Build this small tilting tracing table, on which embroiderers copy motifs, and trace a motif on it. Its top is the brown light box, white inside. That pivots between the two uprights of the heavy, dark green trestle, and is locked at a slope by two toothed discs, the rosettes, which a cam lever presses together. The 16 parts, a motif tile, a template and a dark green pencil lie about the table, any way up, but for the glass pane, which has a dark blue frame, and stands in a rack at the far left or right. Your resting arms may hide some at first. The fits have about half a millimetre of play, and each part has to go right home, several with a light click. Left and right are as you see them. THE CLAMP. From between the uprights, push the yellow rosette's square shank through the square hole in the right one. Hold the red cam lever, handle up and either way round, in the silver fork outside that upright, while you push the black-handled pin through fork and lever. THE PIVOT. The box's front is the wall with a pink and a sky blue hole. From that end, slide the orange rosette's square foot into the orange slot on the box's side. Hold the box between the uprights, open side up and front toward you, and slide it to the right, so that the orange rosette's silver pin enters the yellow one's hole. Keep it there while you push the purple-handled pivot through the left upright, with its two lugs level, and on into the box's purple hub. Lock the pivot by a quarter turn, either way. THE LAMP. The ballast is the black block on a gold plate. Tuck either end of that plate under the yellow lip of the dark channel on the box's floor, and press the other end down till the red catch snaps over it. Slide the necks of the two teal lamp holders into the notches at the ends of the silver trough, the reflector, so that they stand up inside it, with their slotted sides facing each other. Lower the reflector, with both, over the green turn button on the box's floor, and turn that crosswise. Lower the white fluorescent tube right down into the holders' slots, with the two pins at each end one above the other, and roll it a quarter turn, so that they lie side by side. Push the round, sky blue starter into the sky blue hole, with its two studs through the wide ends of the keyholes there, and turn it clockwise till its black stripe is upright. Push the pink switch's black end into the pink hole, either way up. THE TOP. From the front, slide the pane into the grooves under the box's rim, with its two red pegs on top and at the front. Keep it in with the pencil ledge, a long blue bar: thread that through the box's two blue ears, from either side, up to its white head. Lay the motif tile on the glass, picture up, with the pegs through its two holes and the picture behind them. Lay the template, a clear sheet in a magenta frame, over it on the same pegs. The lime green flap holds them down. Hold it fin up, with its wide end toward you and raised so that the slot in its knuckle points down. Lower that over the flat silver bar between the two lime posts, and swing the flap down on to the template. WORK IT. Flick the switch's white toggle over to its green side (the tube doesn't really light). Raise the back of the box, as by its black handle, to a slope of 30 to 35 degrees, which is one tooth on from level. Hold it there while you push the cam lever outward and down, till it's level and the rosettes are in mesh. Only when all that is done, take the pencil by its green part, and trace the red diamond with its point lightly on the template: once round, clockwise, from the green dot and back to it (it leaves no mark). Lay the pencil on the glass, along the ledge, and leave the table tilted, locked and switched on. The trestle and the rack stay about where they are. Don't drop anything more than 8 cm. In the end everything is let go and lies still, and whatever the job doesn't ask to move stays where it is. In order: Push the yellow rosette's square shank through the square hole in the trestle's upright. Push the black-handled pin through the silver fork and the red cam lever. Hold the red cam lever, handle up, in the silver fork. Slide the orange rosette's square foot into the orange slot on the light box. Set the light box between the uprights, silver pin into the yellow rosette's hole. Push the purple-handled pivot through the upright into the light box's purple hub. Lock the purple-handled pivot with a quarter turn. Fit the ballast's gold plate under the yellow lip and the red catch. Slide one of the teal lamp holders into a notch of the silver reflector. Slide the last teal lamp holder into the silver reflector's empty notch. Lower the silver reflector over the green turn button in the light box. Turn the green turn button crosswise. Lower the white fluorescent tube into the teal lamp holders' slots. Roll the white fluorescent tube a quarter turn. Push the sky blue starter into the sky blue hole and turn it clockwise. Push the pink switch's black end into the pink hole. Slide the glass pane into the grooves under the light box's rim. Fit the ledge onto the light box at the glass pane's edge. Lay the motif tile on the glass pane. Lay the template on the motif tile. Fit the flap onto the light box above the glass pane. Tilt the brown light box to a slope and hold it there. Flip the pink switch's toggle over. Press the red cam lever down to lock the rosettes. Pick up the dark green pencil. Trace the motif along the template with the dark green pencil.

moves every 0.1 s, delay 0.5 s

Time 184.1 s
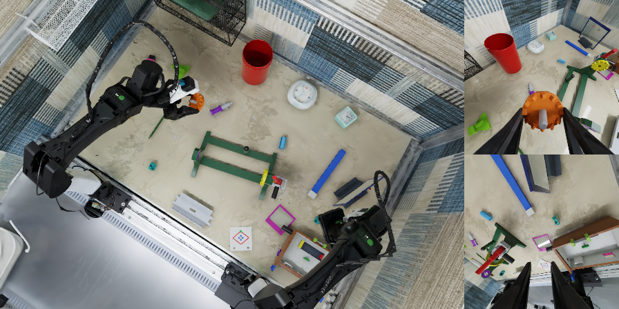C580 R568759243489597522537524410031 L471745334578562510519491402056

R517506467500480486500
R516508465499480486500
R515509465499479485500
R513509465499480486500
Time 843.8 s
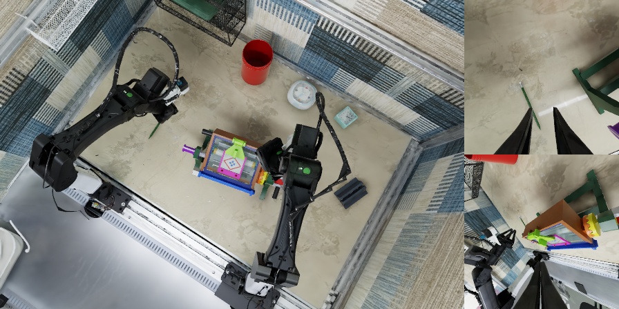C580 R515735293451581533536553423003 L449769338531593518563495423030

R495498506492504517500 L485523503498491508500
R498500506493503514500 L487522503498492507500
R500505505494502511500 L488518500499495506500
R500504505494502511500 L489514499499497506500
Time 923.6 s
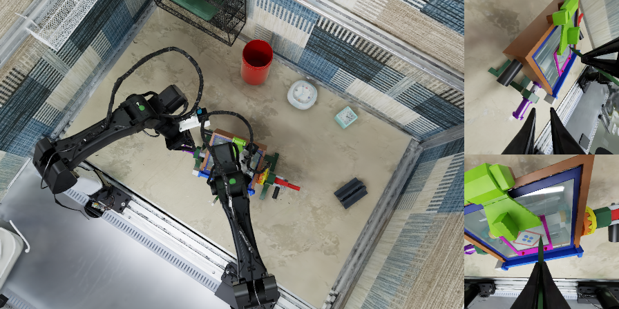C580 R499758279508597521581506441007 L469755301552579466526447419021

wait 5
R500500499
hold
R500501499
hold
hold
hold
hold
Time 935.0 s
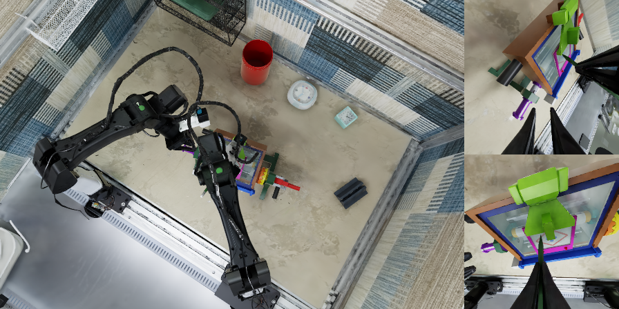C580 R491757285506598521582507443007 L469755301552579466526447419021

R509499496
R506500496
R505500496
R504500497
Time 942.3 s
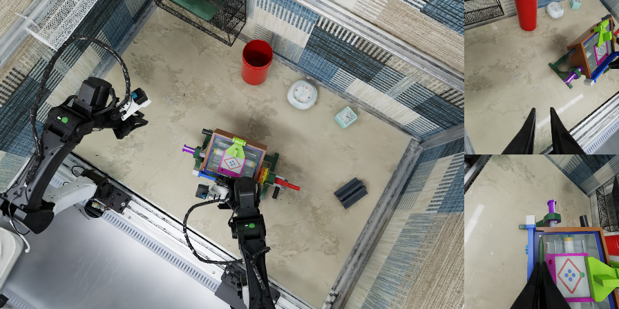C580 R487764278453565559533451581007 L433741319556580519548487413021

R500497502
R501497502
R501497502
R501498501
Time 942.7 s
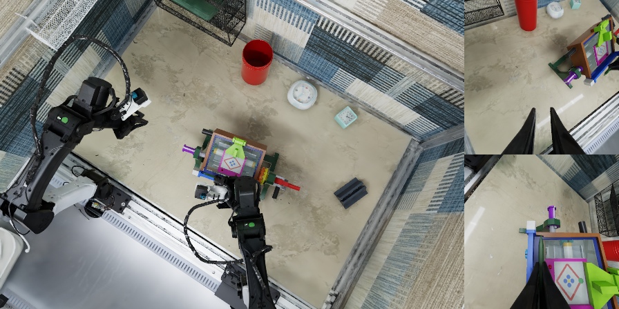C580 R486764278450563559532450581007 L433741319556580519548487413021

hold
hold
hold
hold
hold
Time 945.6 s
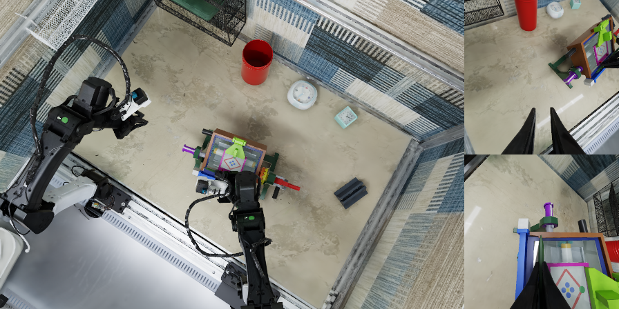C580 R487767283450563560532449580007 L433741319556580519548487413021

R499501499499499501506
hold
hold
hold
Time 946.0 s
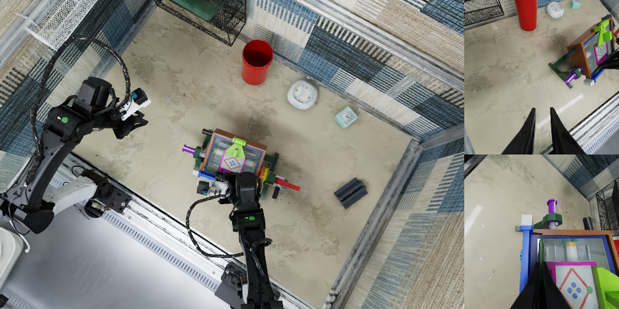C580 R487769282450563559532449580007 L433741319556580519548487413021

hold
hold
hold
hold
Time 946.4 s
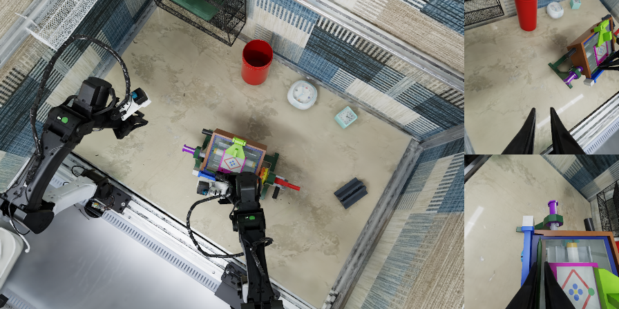C580 R487769282449563559531450581012 L433741319557580519548487413021

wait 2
R502492495
R504485490
R512473485498504501500
R518461484498507502500
R527457488496513504500
R532460491492518506500
R535470490488521509500
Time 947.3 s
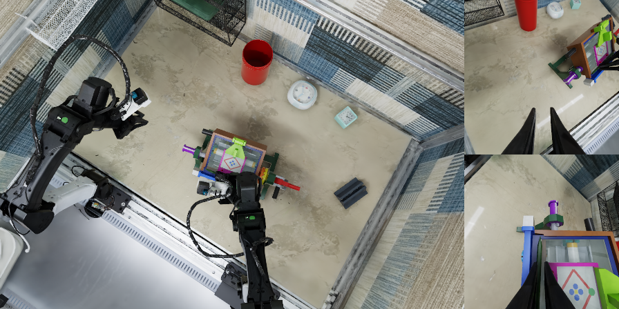C580 R487770281449564557531452582012 L433740319557580519548487413021

R535475489487523510500
R535477486487524510500
R533475486488524510500
R533474485489525510500
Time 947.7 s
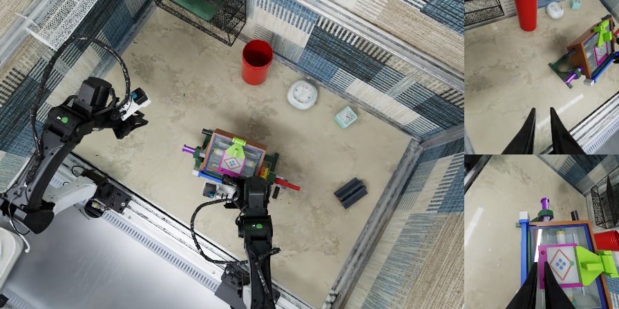C580 R494760278454564561539453579012 L433740319557580519548487413021

R533475484490526510500
R532476481490526510500
R531477480490526510500
R530477478491526510500
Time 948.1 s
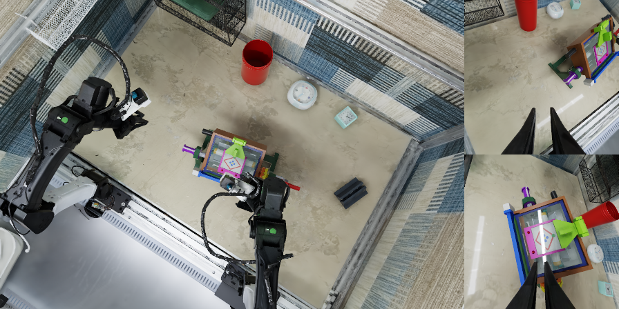C580 R508752276463569563563468571012 L433740319557580519548487413021

R529478476491526510500
R527480474491527510500
R525481473492527510500
R522484472492526510500
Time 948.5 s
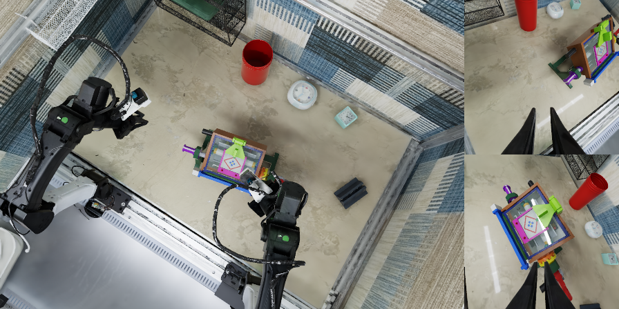C580 R519746273472572564581482555012 L433740319557580519548487413021

R521487471493525509500
R513490478495518506500
R510493480496517505500
R509495482497515505500
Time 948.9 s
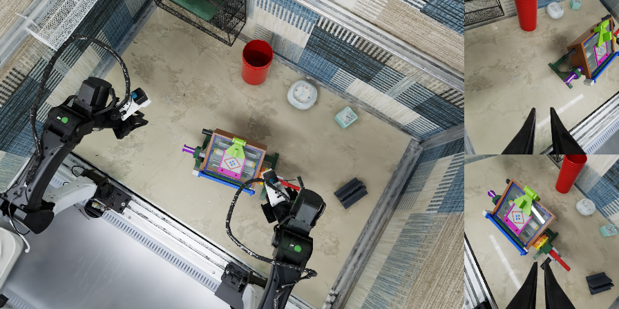C580 R528741267481575563594496533012 L433740319557580519548487413021

R510494483498515504500
R507498486499512502500
R503502489499508501500
R502505491499506500500
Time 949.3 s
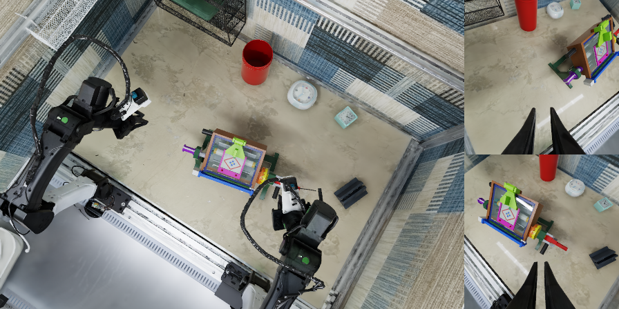C580 R534740261487578561599505515012 L433740319557580519548487413021

R503508492499506500500
R504507493499506500500
R505506494500506499500
R505503496501505498500
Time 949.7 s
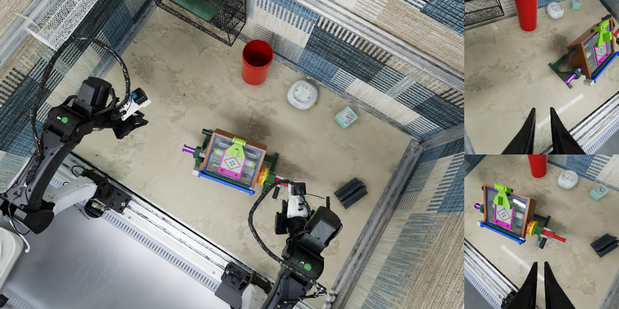C580 R536740258490579561599511503012 L433740319557580519548487413021

R504501497501504498500
R503498498501503498500
R503497498502503497500
R503497498502502497500
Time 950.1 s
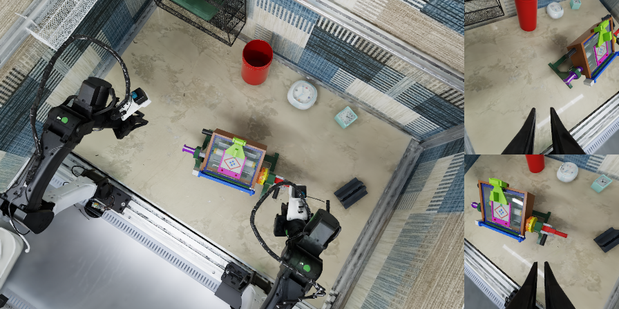C580 R536743256490580559599513499012 L433740319557580519548487413021

R503497498501502497500
R502497498501502498500
R502499499
hold
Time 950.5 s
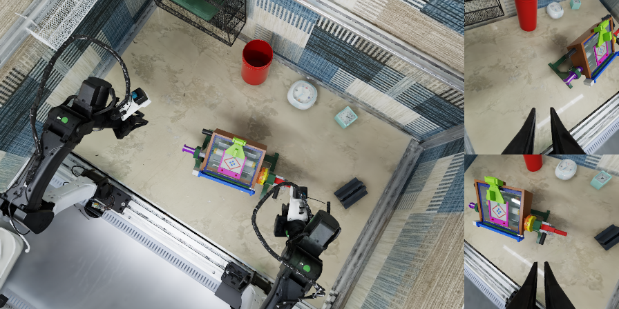C580 R537744255491580559599514497012 L433740319557580519548487413021

hold
hold
hold
hold
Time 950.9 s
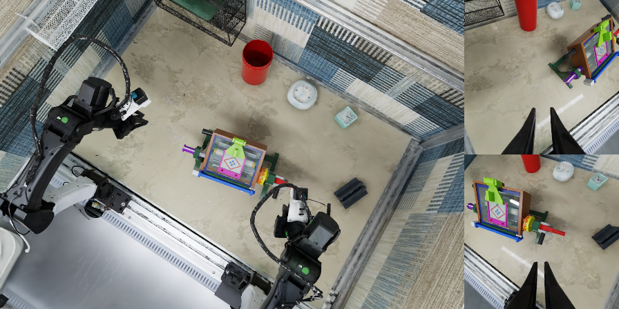C580 R537743255493580560599512496012 L433740319557580519548487413021

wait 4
R492505505495501503488
R485509510491503505488
R475516516485506507500
R471518519481509507500
R479511514485510505500
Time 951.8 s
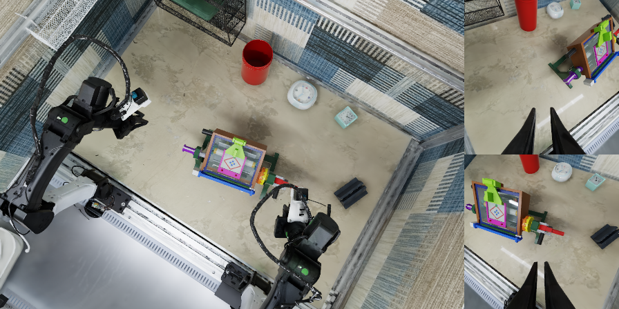C580 R537743255494580560599511495012 L433740319557580519548487413021

R480511512485513501500
R476512511485514499500
R472512512485512498500
R471515511486513496500
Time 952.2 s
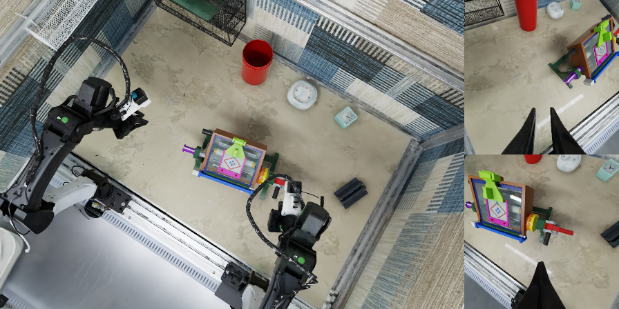C580 R531747258490585552599516493000 L433740319557580519548487413021

R472515509487515493500
R471514508489514492500
R479510507491512493500
R488510506494511493500
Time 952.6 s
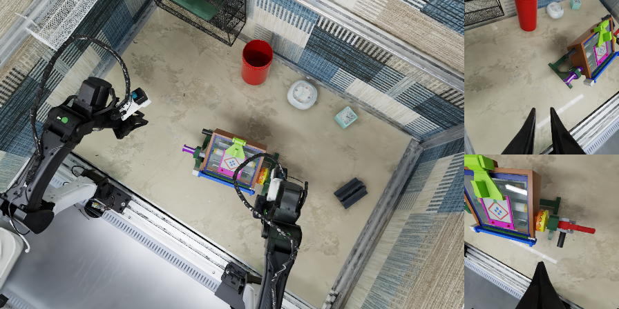C580 R520753263491593537597516483000 L433740319557580519548487413021

R492510505496510493500
R491510504497507493500
R491510505498505494500
R493509505499504494500
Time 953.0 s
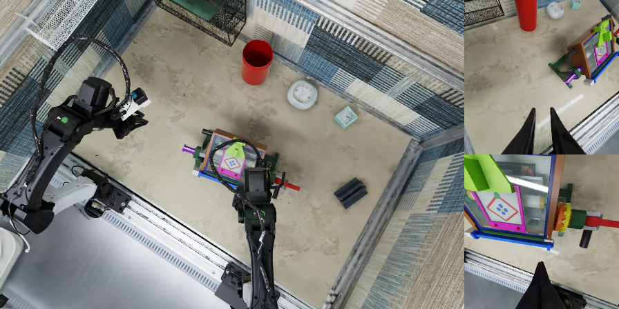C580 R509759266498597525596509474000 L433740319557580519548487413021

R496507504499503495500
R499508503499502496500
R501510502498501497500
R502513501498501497500
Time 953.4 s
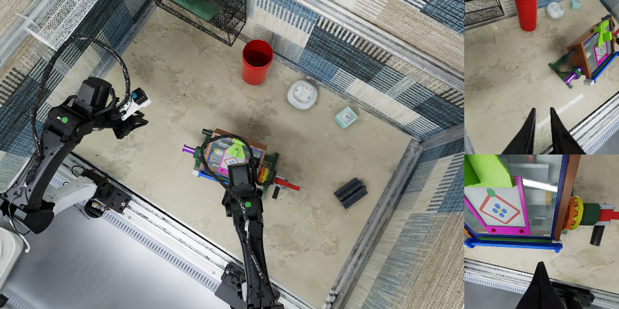C580 R506762267504598522594504467000 L433740319557580519548487413021

R502515501498500497500
R502513501498500497500
R502509502498500497500
R502506501498500497500
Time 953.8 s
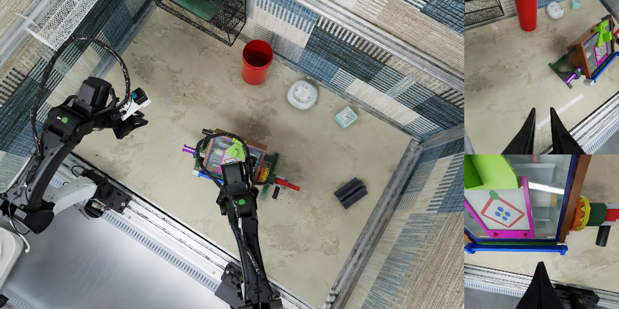C580 R504763268506597523593502464000 L433740319557580519548487413021

R502505500498500497500
R502505499498500497500
R502505499498500497500
R502504499498500497500
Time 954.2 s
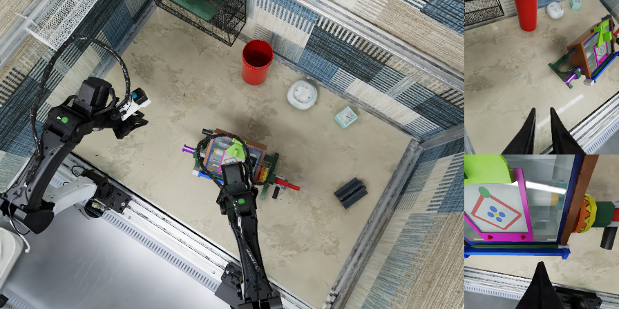C580 R504766268506597522593502464000 L433740319557580519548487413021

R501503499
hold
hold
hold
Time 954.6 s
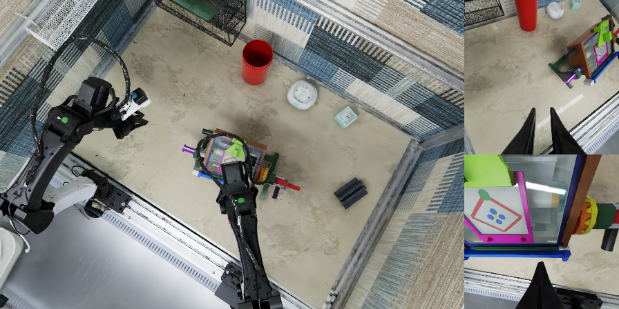C580 R504767269507597522593501464000 L433740319557580519548487413021

hold
hold
hold
hold
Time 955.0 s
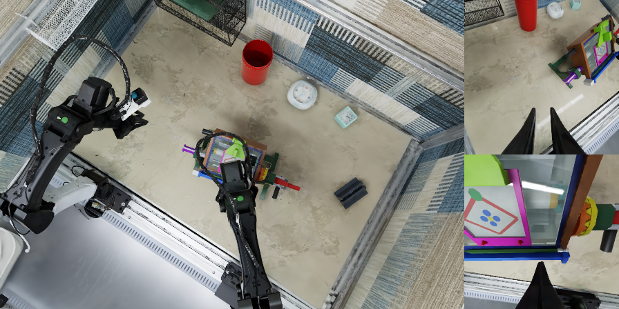C580 R505767269509597521593499464000 L433740319557580519548487413021

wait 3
R499501501
R499503502
R499505502
R499507501499499501500
R500508501
R500508502
R500507502
R500506503
R500506502
R500507502
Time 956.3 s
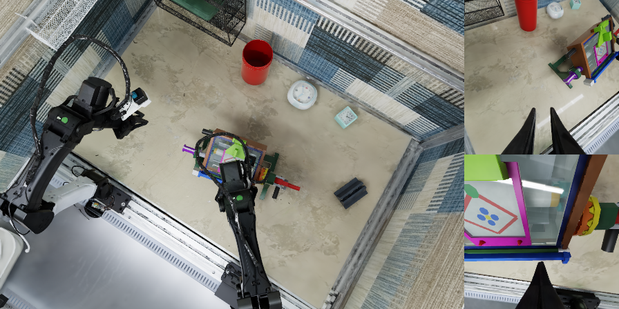C580 R505769269510597520593498464000 L433740319557580519548487413021

R500506502
R500504502
R500503502
R500503502
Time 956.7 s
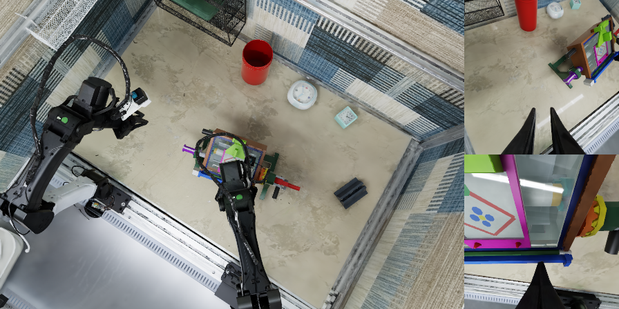C580 R505770269510598520593498464000 L433740319557580519548487413021

R500503502
R499502502
R499501502
R499501502
R499501502
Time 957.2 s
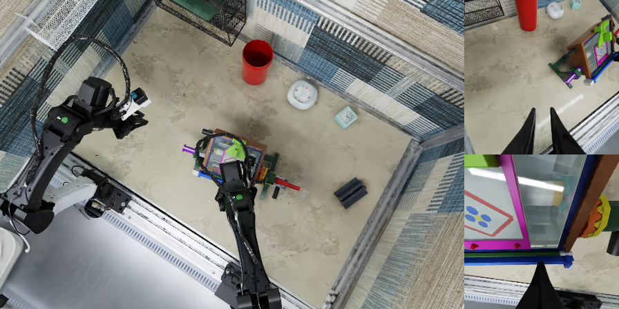C580 R505771269510598520593498464000 L433740319557580519548487413021

R499501502
R499500502
hold
hold
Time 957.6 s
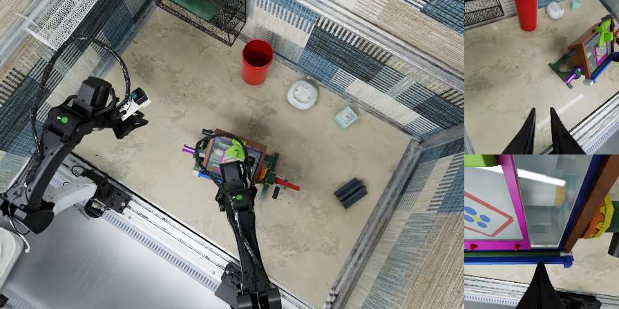C580 R505771268509598520594498465000 L433740319557580519548487413021

hold
hold
hold
hold
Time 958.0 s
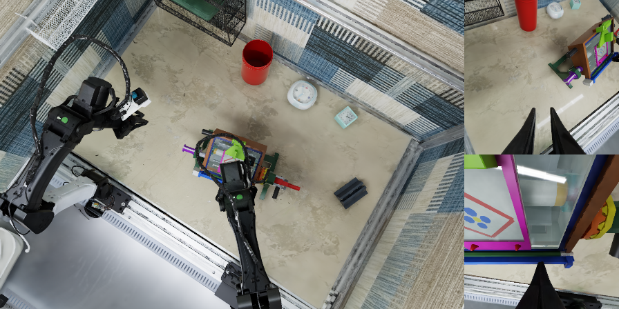C580 R504771269509598520594499465000 L433740319557580519548487413021

R500491497
R499482495
R508468492501499502500
R517457489502497504500
R529456485505495506500
R535457482509492507500
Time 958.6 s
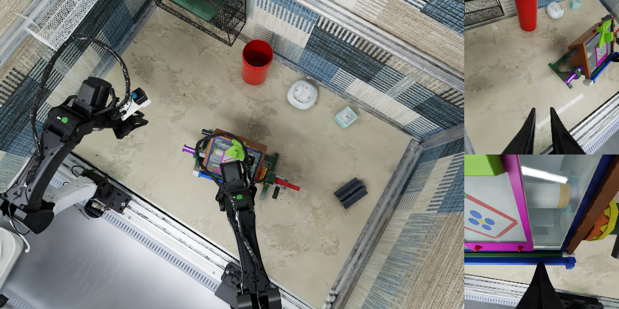C580 R504771269508597521594500465000 L433740319557580519548487413021

R533463481510489507500
R530469481512487506500
R527474480512485504500
R521479481512485503500
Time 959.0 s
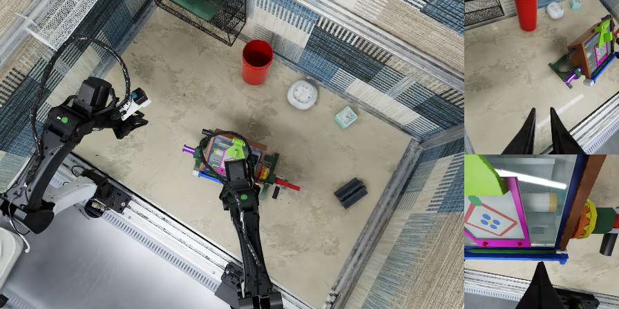C580 R507766269505598521594503465000 L433740319557580519548487413021

R518477482514485501500
R514477484515485499500
R513478486515486498500
R505482491512488498500
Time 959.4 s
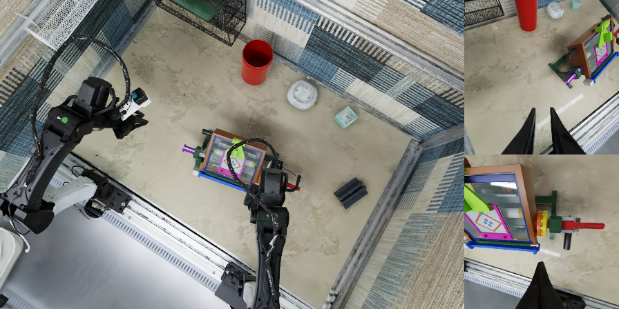C580 R523755265498594533594513469000 L433740319557580519548487413021

R503484493511489497500
R502486493511491497500
R503485491511492497500
R503485492510494497500
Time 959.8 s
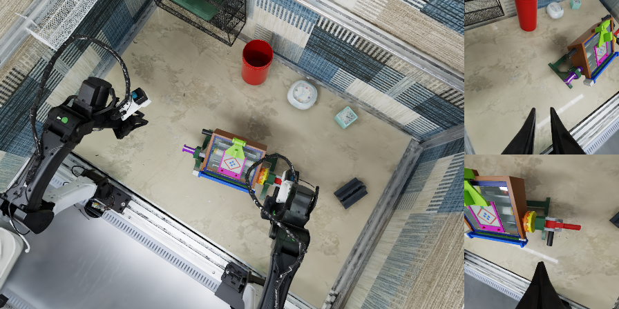C580 R531751260494590542596516478000 L433740319557580519548487413021

R499486495508494497500
R498488496507494497500
R499489495507495497500
R500488493508496497500
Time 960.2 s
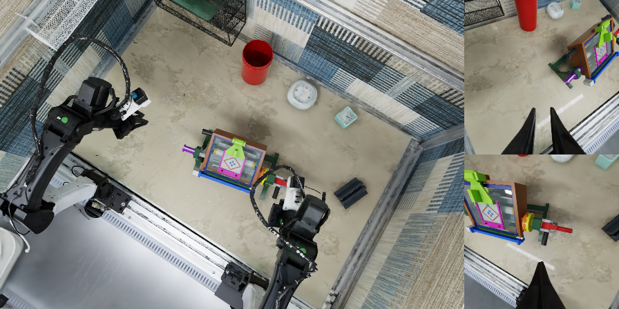C580 R535748258493586550598516486000 L433740319557580519548487413021

R500487493508496497500
R498488495507496498500
R496490497506496498500
R494492498504497499500
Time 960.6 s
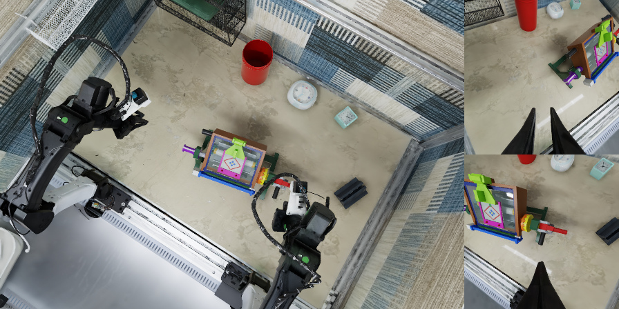C580 R537746257493584554599514491000 L433740319557580519548487413021

R494492498504498499500
R494492498504498500500
R494492498504498500500
R495493498503498500500
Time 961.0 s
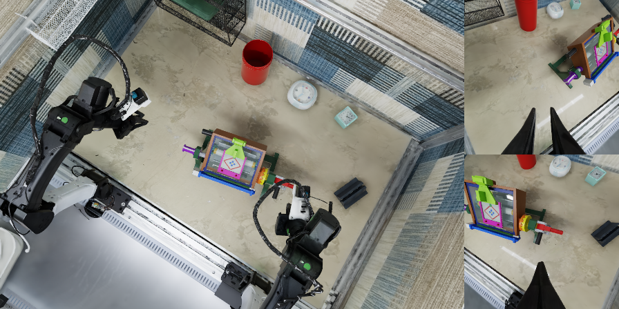C580 R539745256494582558599512493000 L433740319557580519548487413021

R497496499
hold
hold
hold
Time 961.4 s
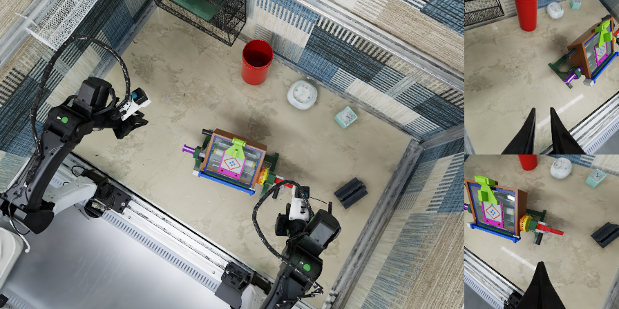C580 R538744255494581559599512494000 L433740319557580519548487413021

hold
hold
hold
hold
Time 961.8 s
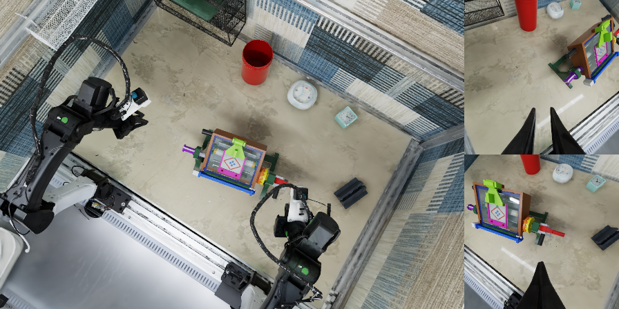C580 R537743255493579561599512496000 L433740319557580519548487413021

hold
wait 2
R501500500500501500540
R501499500500501500540
R501499500500501500525
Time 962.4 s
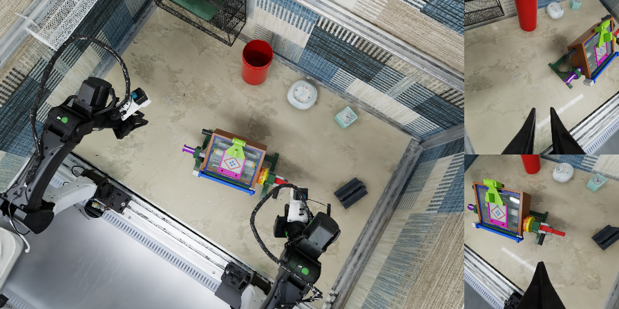C580 R537743255493580560599512496000 L433740319557580519548487413021

hold
hold
hold
hold
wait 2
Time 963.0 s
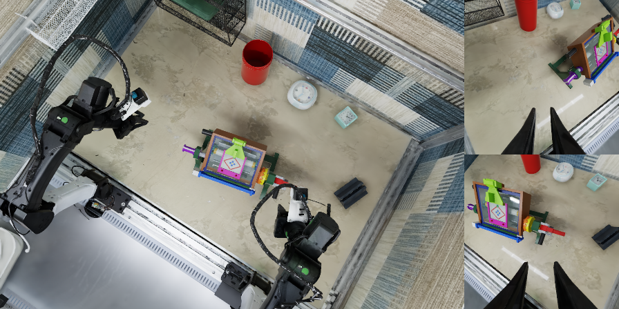C580 R537743255493580560599512496040 L433740319557580519548487413021

hold
hold
hold
hold
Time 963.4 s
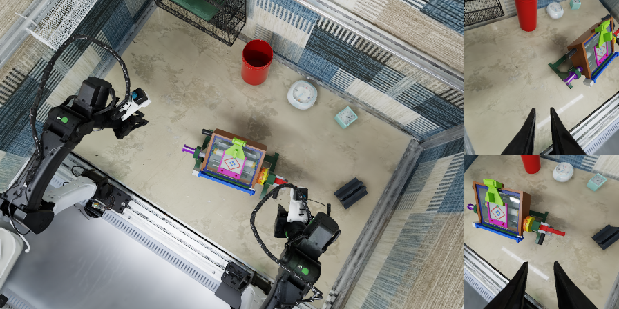C580 R537743255493580560599512496040 L433740319557580519548487413021

hold
hold
hold
hold
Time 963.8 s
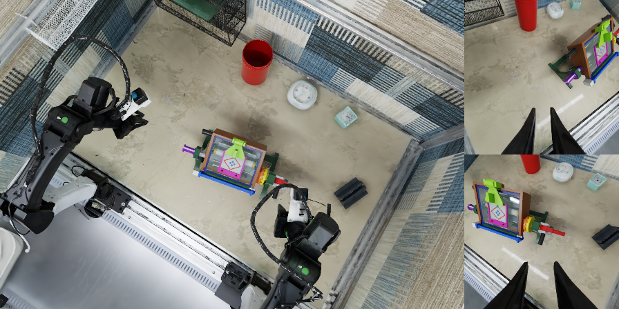C580 R537743255493580560599512495040 L433740319557580519548487413021

hold
hold
hold
hold
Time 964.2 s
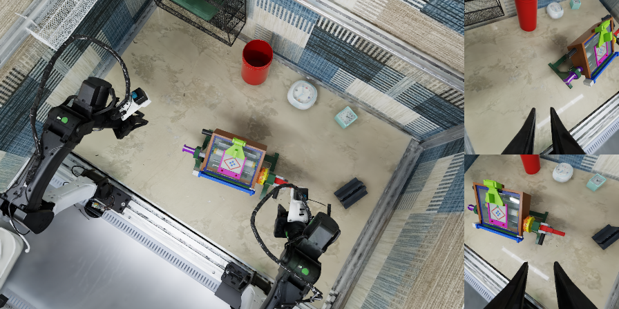C580 R537743255493579560599512495040 L433740319557580519548487413021

done
